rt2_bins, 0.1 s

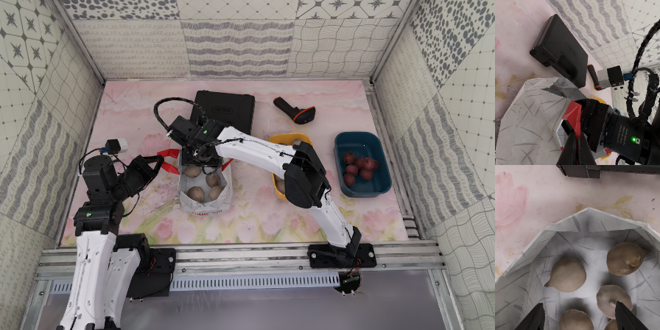R 286 131 120, 35 20 -92, 5 -98 -20, 63. L 229 230 217, 79 -48 -37, 4 -57 82, 4. Camera -188 4 925, 49 -3 -87, -3 -100 1

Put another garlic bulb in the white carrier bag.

0 120 126 139 129 128 128 82 128 128 128 128 128 128 254
